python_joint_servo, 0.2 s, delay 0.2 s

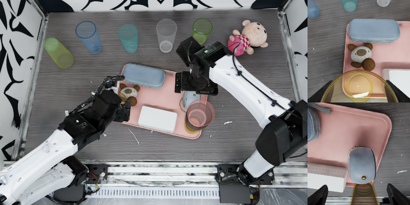R joints 34 103 88 -73 -1 37, 285 -114 140, 3 4 -100, -5 -100 -4, 89. L joints -41 61 37 -28 -17 -22, 250 159 126, 63 -15 -76, -21 -98 1, 80. Camera 2 1 873, 31 3 -95, 0 -100 -3
right.servo_j([0.597, 1.793, 1.542, -1.274, -0.013, 0.639])
right.gripper.move(0.089)
left.servo_j([-0.707, 1.070, 0.649, -0.486, -0.300, -0.379])
left.gripper.move(0.080)

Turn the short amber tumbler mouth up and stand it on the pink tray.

right.servo_j([0.599, 1.801, 1.541, -1.307, 0.002, 0.641])
right.gripper.move(0.090)
left.servo_j([-0.702, 1.071, 0.644, -0.488, -0.296, -0.366])
left.gripper.move(0.073)
